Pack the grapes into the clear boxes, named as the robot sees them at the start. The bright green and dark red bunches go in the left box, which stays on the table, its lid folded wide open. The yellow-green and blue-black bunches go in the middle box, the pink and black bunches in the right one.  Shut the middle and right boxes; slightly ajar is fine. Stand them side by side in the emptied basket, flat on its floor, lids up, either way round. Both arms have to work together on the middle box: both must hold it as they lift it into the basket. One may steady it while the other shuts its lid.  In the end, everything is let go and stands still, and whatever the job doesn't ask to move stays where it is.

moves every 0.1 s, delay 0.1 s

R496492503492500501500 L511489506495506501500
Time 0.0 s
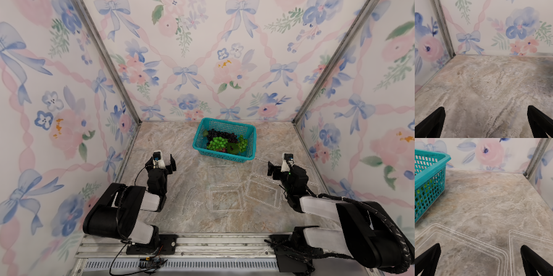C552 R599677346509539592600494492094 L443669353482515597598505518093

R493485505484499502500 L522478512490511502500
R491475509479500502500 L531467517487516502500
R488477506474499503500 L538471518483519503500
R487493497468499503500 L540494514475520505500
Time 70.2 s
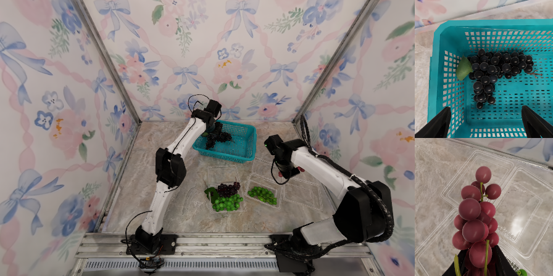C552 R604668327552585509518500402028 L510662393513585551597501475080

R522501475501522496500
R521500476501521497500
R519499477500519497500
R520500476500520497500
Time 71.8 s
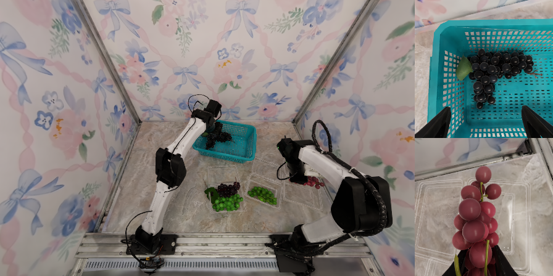C552 R616672318552584487472502404027 L510662393513585551597501475080

R503495485498503499500
R503495487498503499500
R502495491
R501495496
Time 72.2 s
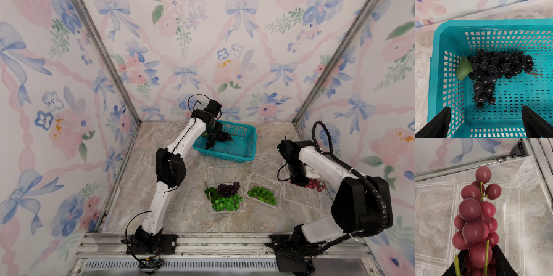C552 R617672315552584483470500405027 L510662393513585551597501475080

R500497498
hold
hold
hold
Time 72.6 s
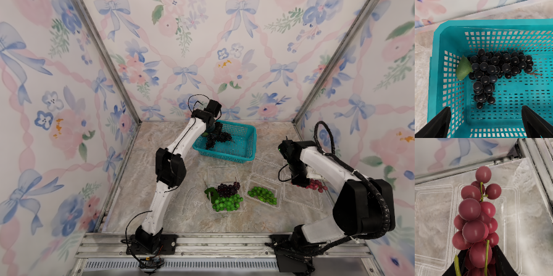C552 R617671314552583483469500405027 L510662393513585551597501475080

hold
R502512503 L501513504
R503524504 L502528509499499501500
R504529506501501500500 L503533512
R504531510 L505537515500499500500
R503531512 L504552515498499501500
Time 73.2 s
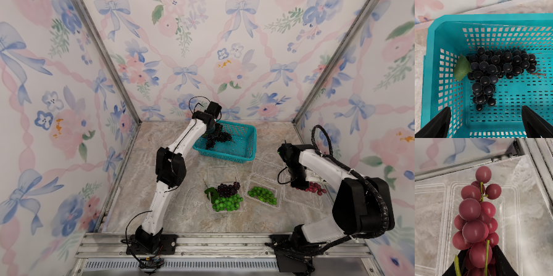C552 R618677313552583481468499405027 L510666394513585552597500475080

R502528512 L502559512496499502500
R501527511 L501560510496499502500
R501525511 L500553509
R501522509 L500541509
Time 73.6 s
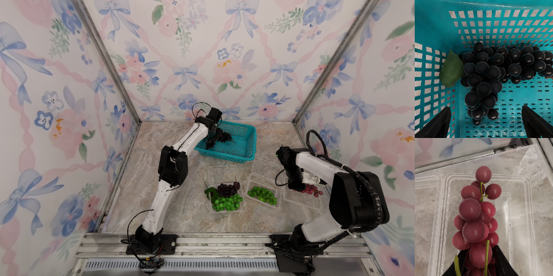C552 R618684313552583481467500406027 L511680395511587548597501475080

R501520508 L499536509
R501518508 L499534509
R501517507 L499533507
R501515507 L499531506
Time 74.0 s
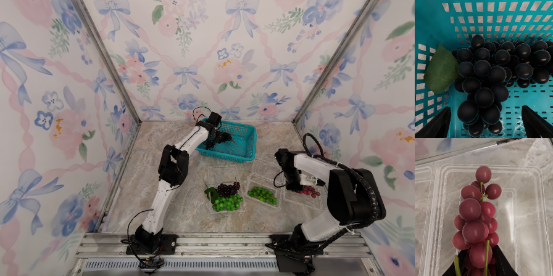C552 R618689314552583482467500406027 L511686396512586549597501476080

R501514506 L499530506
R501512506 L498529504
R501511505 L497528504
R501511504 L497528502
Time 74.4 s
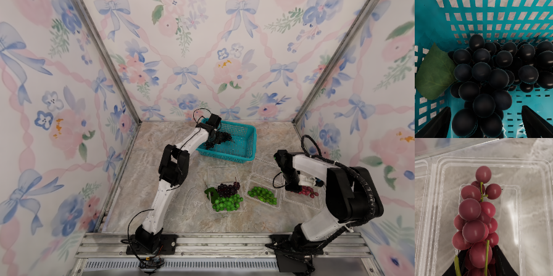C552 R618691315552584483467501406027 L512688397512586550597501476080

R501509504 L497525503
R501508503 L497524502
R501507504 L497523502
R501506503 L497522502
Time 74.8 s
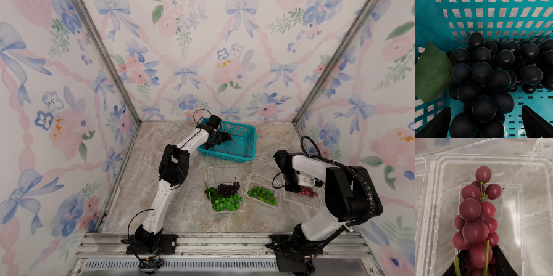C552 R618692315552584483467502406027 L512689397512585551597500476080

R501506503 L496522501
R501506503 L496523501497499502500
R500505500499499500532 L497520500498499502460
R499503497500499500532 L498513500498499501460
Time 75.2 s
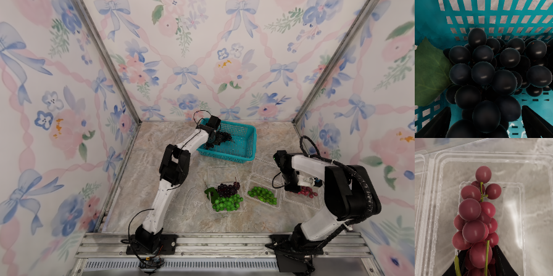C552 R618693315552584483467501406039 L511694397511587549597501476062

R499501496500499500519 L499502501500500500460
R499500498 L499499501500500501474
R498498501 L499499501500500501480
R498498502 L499499500500499500487
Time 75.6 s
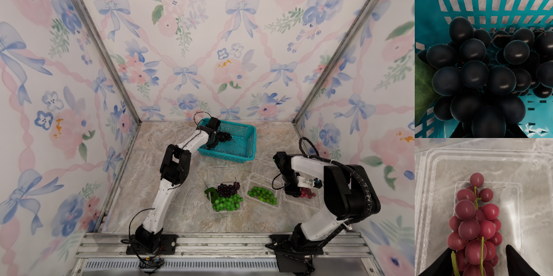C552 R618694314552583482467500406058 L511694397511587549597501476029

R499498502 L500499500500500500489
R499498502 L500499500500500500490
R499498501 L500499500500500500490
R499498501
R499498501
R499498501
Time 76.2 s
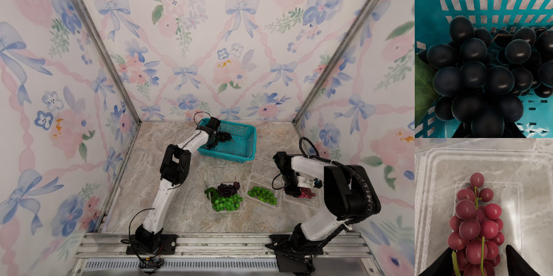C552 R618694314552583482467500406058 L511695397511587549597501476027

hold
hold
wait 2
R500489500500500500505 L500484500
R500478500500500500505 L501468500
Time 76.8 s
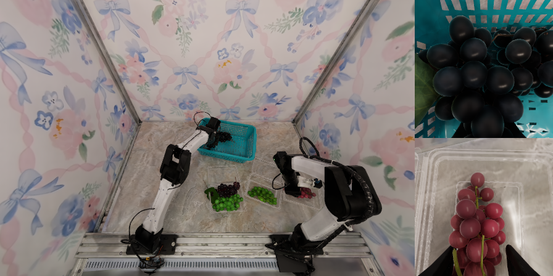C552 R618693314552584483467501405060 L511694397511587548597501476027

R500459500499500500510 L501446500504500498490
R500446500499500500508 L501430500508500496490
R496440503497495499505 L500421497510500495490
R496459497495495499500 L501427498510500495490
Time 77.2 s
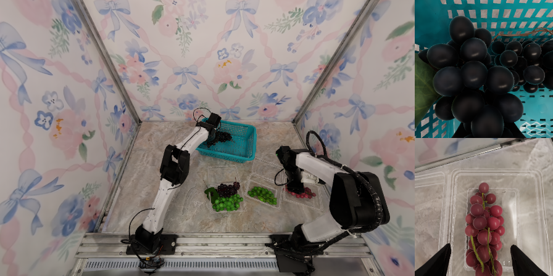C552 R618679317552585488468506405070 L510686397510587548597502476027

R493461498493490498500 L503412502514500494490
R497476495492493498500 L504428503512500494490
R495479503494489497500 L504431496511501495490
R493484508496486497500 L503432490510503496490
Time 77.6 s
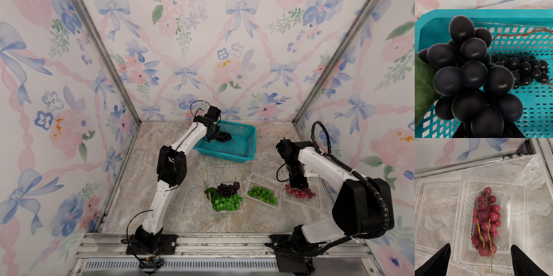C552 R615671318553584489476502403070 L511671398514583554597500476027

R490486512496484497500 L503429486510504496490
R489485516497482497500 L506437474508509497490
R489485518498482497500 L509450462506514498490
R490487518498482497500 L512464455503518499490
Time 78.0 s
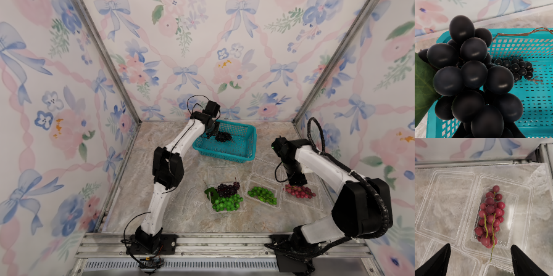C552 R610668321556583496494499400070 L509660392515582555596501472027

R490488519498482497500 L515472454502520499490
R489488521498481497500 L517474457503521498490
R489489522499481497500 L515475458503520498490
R487489524500481497505 L515474457503520498490
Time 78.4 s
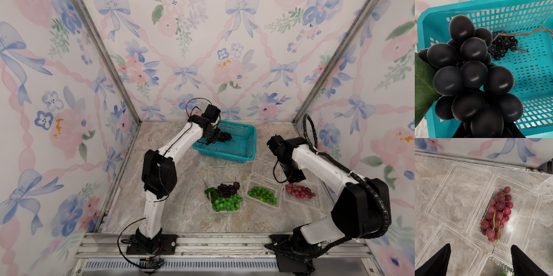C552 R606665325557582504513496401070 L511660377521586547590502456027

R487489525500481497505 L516472456503521498490
R487489526500482497500 L515474456503520498490
R487489526500481497500 L513477453502521498490
R486490526500481497500 L510481450501521498490
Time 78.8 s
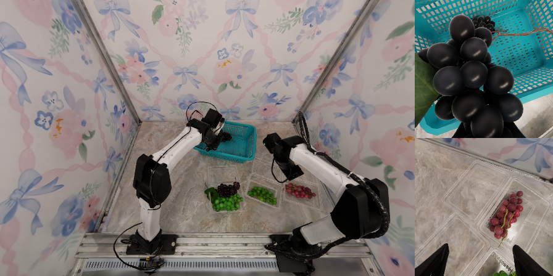C552 R602662330556582513531494405074 L514658365528587541580502441026

R486491526500481498500 L508484450501521498490
R485491527501481498500 L507484449501521498490
R485490528501481498500 L507485448502521497490
R484490528501481498500 L506486448502521497490
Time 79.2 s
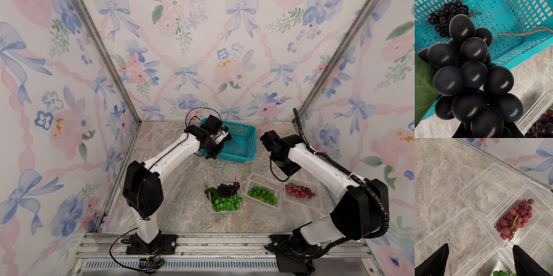C552 R598661335554582522549491413074 L514658351532589533568502427026

R484489529501481498500 L505487448502521496490
R483490529501481498500 L505487449503522495490
R482492529501481498500 L504489449502522495490
R481493528501481498505 L504489449503522494490
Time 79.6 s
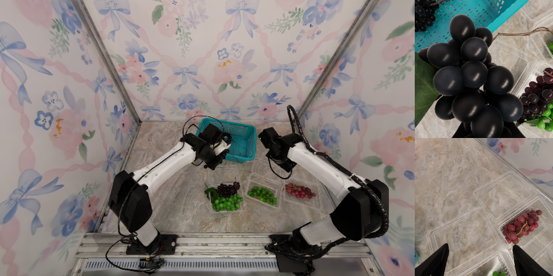C552 R594658340550581530564489424074 L513659336537590525554501416026

R479494529501480499505 L505490449503522494490
R479495529501480499500 L504491449502521494490
R474495532502478500500 L506489464503516494490
R470495534502475500500 L506489479502510494490
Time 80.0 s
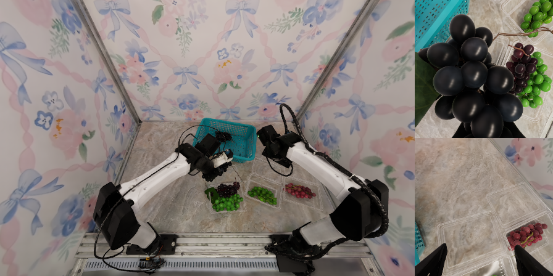C552 R590656344546580538577486438079 L513659322541589518538501407026

R466496536502472500500 L504490489502506495490
R464496537502471500500 L503491491501504495490
R462497537502470500500 L503491491501504495490
R460497537503470501500 L503491491501504495490
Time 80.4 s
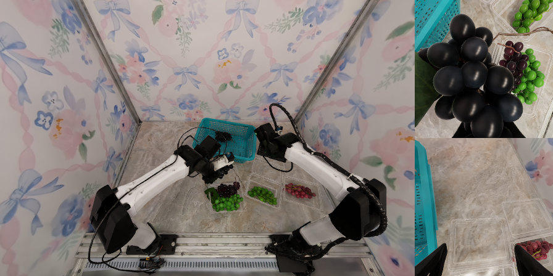C552 R584656350538580546589483457079 L514659321542589517535501406026

R459498537504470501500 L503492493502503495490
R458498537504470501500 L503493496502502496490
R458498538505469501500 L503496499
R458498538505469501500 L503499501
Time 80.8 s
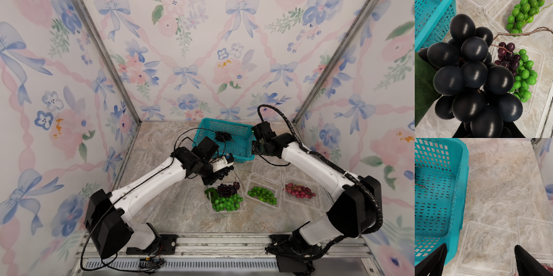C552 R574657357524580555597479487079 L514656319546587517533501405026

R459497540506469502500 L502500501
R458496540507469502500
R459495542507469503500
R460494542507469503500
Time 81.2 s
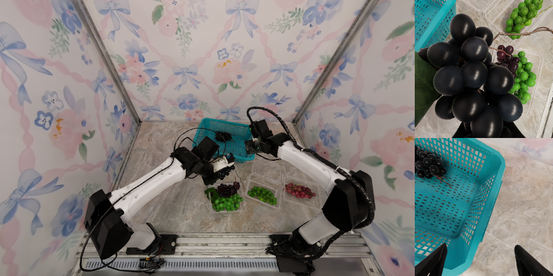C552 R565659364509580559596477516079 L514656319547587517532501405026

R461493543508469504500
R463494543508469504500
R464494543508469504500
R464495543508468503500
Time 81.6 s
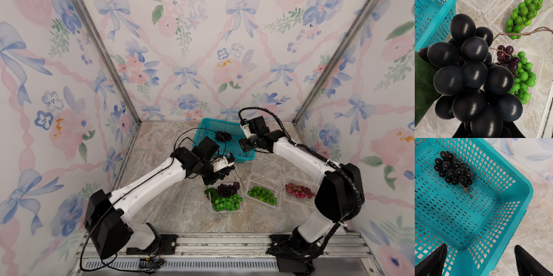C552 R556660372493580560588477542079 L515656319547587517532501405026

R464494542509468504500
R464494540509468504500
R473493531508476504500
R474493529507478504500
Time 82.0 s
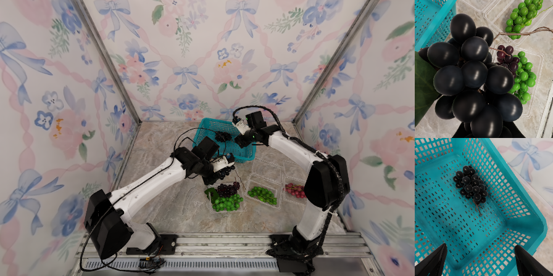C552 R550662380479579558575475561079 L515656319547587517532501405026

R476494527507479504500
R476495528506480504500
R483499521504485504500
R486501517503487504500
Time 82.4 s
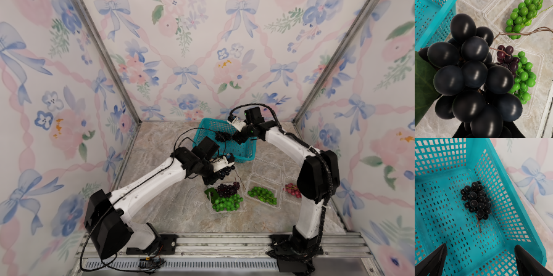C552 R544661387468576556562473574079 L514656319547587517532501405026

R487500515502488504500
R487499517503488504500
R488500517503489504500
R489501515502489504500
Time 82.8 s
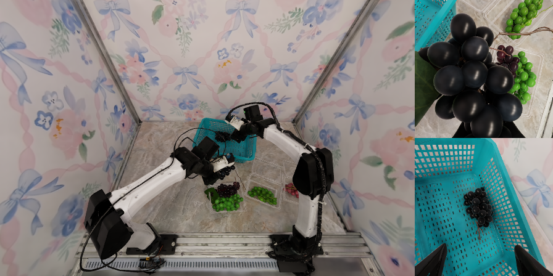C552 R541661389463576553555472579079 L514656319547587517532501405026

R488502515502490504500
R489501515502490504500
R491501512502493504500
R494501511501495504500
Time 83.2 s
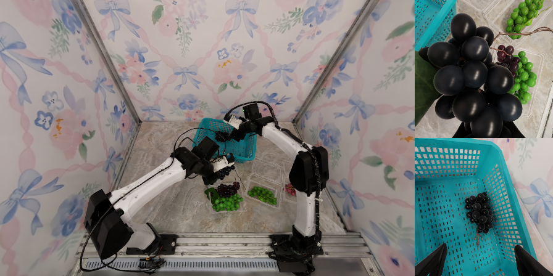C552 R539661390459576551549471582079 L514656319547587517532501405026

R496501510501497504500
R496500510501497504500
R496501510501498505500
R496501510501498505500
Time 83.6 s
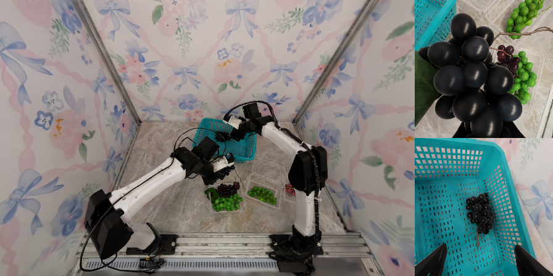C552 R539661391458576550547471583079 L514656319547587517532501405026

R497501509501498504500
R496498507502499503500
R496495505503499502500
R497494503503499502500
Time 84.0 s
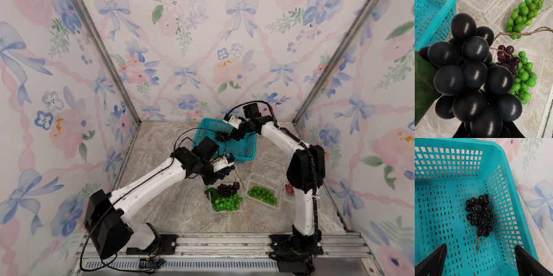C552 R539662392456575549547473584079 L514656319547587517532501405026

R498495502
R499497501
hold
hold
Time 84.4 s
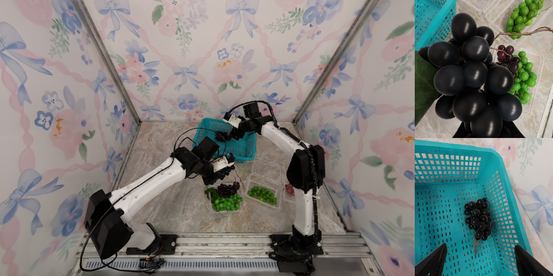C552 R538661393454574550547472584079 L514656319547587517532501405026

hold
R492510505
R482520511
R476528516
R474538517
R475543516
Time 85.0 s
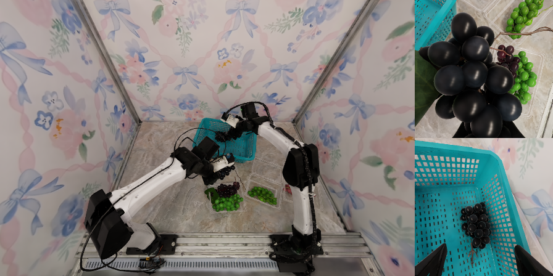C552 R533668398453573550545472584079 L514656319547587517532501405026

R480538516499503499500
R489535516500504500500
R495532514500504500500
R498527511501504500500
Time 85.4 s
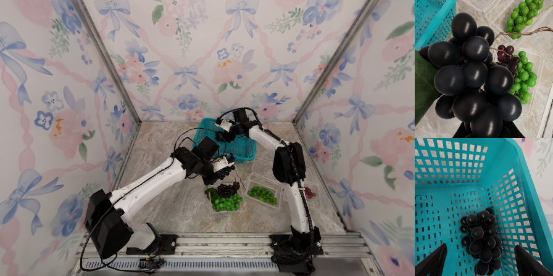C552 R529678401454574549545472585079 L514656319547587517532501405026

R500526510500503500500
R502524508500503500500
R503524506499503500500
R502520504
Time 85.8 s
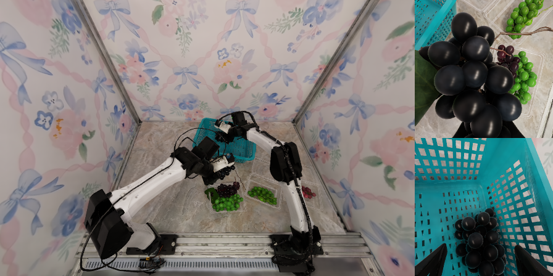C552 R528684404453573550546471584079 L514656319547587517532501405026

R503519503498503499500
R504520502498503499500
R505521502498503499500
R504518501498502499500
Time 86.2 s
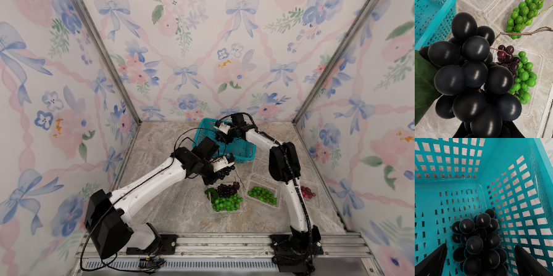C552 R527686405453572551546470584079 L514656319547587517532501405025

R505519501497502499500
R506521500497502499500
R506519500497502499500
R505516499497502499500
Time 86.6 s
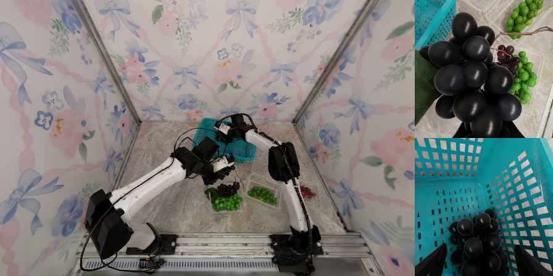C552 R528688406453572551546470584079 L514656319547587517532501405025

R504514498497502499500
R503515498497502499500
R504515498497502499500
R504515498497502499500
R504516498497502499460
R504516499497502499460
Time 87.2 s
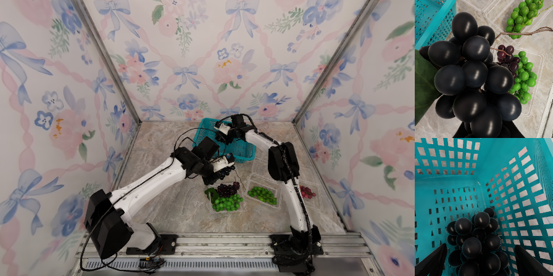C552 R528690406454572551546471584061 L514656319547587517532501405025

R504511499498502499464
R503509499498501499484
R503509498498501499491
R503509497
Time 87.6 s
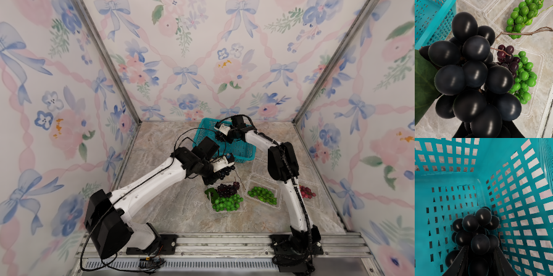C552 R528690406454572551547471583027 L514656319547587517532501405025

R503509497
R503509497
R503509497
R503509497
R502508497
R502508497
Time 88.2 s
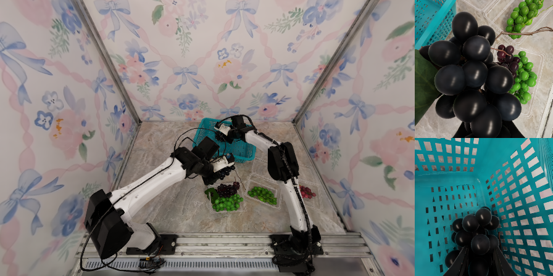C552 R528691406454572552547471583026 L514656319547587517532501405025

R502503498
R501499499
R499499493
R498499487
R497499482
R497499477497501499500
R496499474496501498500
